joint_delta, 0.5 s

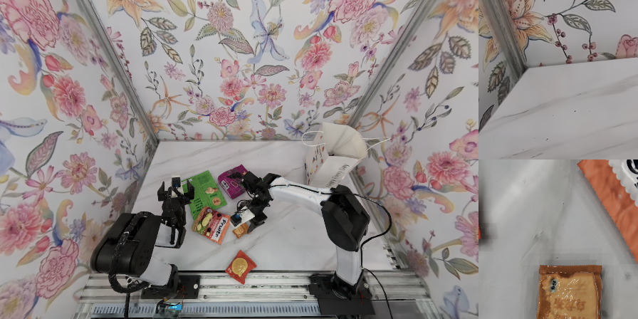R joints 46 115 83 -54 -32 -81, 203 37 62, -35 42 -84, 79 62 -2, 59. L joints -5 92 11 76 -20 12, 360 334 132, 96 27 -7, 25 -94 -23, 94. Camera -61 59 799, 64 0 -77, 0 -100 0

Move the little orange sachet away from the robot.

R526529462593505538501
